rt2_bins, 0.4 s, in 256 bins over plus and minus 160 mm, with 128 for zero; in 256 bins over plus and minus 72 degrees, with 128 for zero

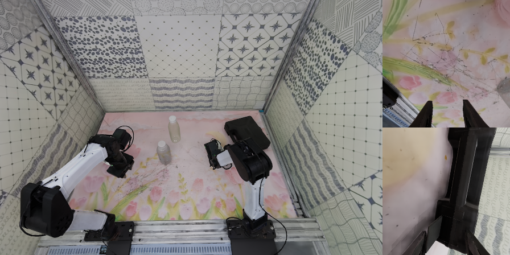R 383 -300 36, 56 -72 -40, 27 -30 91, 46. L 220 249 132, 1 -1 -100, 90 -43 1, 36. Camera -129 -58 879, 63 0 -77, -1 -100 -1

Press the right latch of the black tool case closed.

0 129 123 138 128 128 128 118 128 128 128 128 128 128 146
